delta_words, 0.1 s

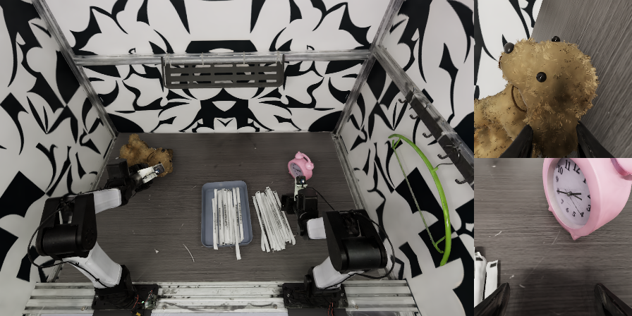R 234 863 496, 3 59 81, 100 -3 -1, 84. L -376 810 589, 16 55 82, 38 73 -57, 37. Camera 894, -1 78 63, 100 1 0

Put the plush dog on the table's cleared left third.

R right 0 L right 7 down 18 near 13 tipnear 3 cw 1 close 37
